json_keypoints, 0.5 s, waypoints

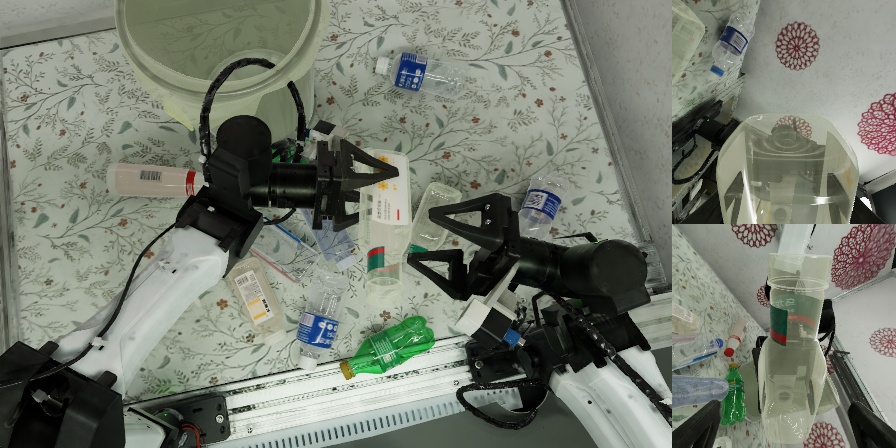R 196 -132 254, 41 91 2, 39 -19 90, 94. L 274 -94 231, -21 -97 -12, 42 -20 89, 59. Camera 149 -9 771, 17 -3 -98, -20 -98 0
{"right": {"points": [147.3, -242.0, 252.3, 173.8, -121.5, 203.0, 218.5, -143.3, 305.6]}, "left": {"points": [299.6, 22.3, 246.0, 291.0, -102.0, 266.1, 258.0, -86.2, 196.6]}}

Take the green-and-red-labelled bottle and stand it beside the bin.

{"right": {"points": [147.1, -240.8, 256.8, 172.3, -120.1, 207.4, 216.9, -141.2, 310.1]}, "left": {"points": [298.4, 17.0, 243.2, 285.1, -105.7, 260.6, 257.4, -92.6, 200.3]}}
